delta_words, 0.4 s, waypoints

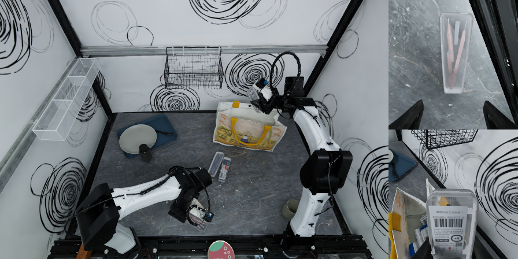R 277 600 679, -56 48 68, 64 -27 72, 42. L -41 806 260, -2 100 0, -49 -1 -87, 76. Camera 892, 0 77 64, 100 0 0

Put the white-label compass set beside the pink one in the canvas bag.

R left 4 up 11 tipaway 2 ccw 1 tipleft 1 close 42 L tipaway 0 open 1
